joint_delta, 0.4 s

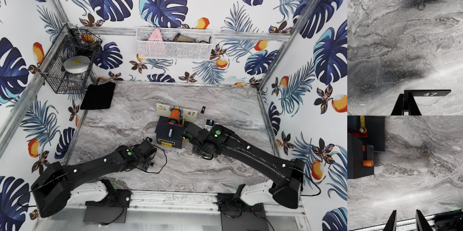R joints 58 80 76 -78 20 67, 187 -120 200, 36 -6 -93, -20 -98 -1, 25. L joints -50 67 34 -41 -13 -25, 172 163 58, 34 -5 -94, -36 -93 -8, 5. Camera -144 17 936, 56 0 -83, 3 -100 2

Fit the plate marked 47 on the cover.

R500500500500500500501 L466447402732377476495
